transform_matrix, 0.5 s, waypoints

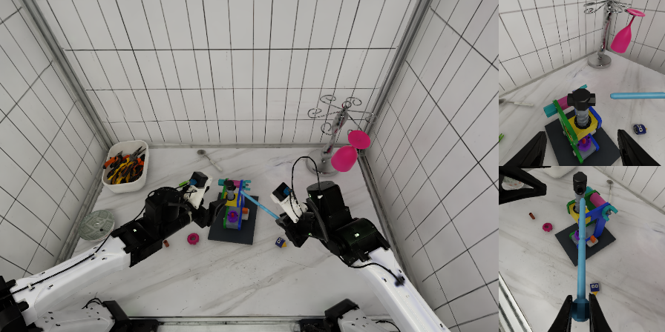R 227 -149 255, 50 54 -67, 74 -68 1, 16. L 305 39 257, 72 -61 -33, -65 -76 -2, 67. Camera -126 -65 893, 65 0 -76, 0 -100 -1
right matrix: 0.451 0.737 0.503 0.227 0.502 -0.676 0.540 -0.149 0.738 0.009 -0.675 0.255; gripper: 0.016
left matrix: 0.241 -0.649 0.721 0.305 -0.226 -0.760 -0.609 0.039 0.944 -0.016 -0.330 0.257; gripper: 0.067

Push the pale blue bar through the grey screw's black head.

right matrix: 0.460 0.742 0.488 0.234 0.511 -0.670 0.538 -0.136 0.726 0.002 -0.688 0.256; gripper: 0.000
left matrix: 0.240 -0.650 0.721 0.305 -0.228 -0.760 -0.609 0.039 0.944 -0.018 -0.330 0.257
